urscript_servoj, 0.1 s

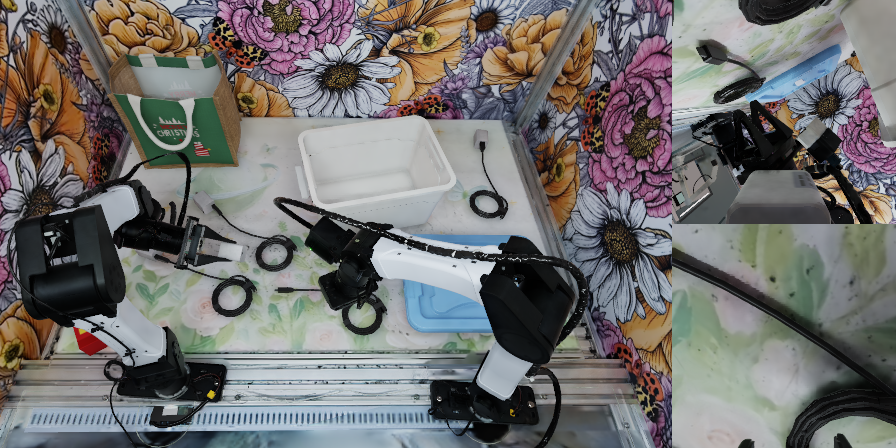R joints 56 100 67 -48 -3 27, 176 -13 56, 5 16 -99, 51 -85 -11, 33. L joints 18 93 53 -75 62 -32, 229 221 133, 7 -91 -41, 88 -14 46, 34. Camera -162 -7 844, 55 2 -83, 6 -100 2
servoj([0.9832, 1.7415, 1.1647, -0.8357, -0.0558, 0.4708]) # right
rq_move(165) # right
servoj([0.3168, 1.6258, 0.9187, -1.3069, 1.0844, -0.5565]) # left
rq_move(164) # left

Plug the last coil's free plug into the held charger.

servoj([0.9486, 1.7320, 1.1360, -0.7185, -0.1699, 0.2123]) # right
rq_move(162) # right
rq_move(255) # left
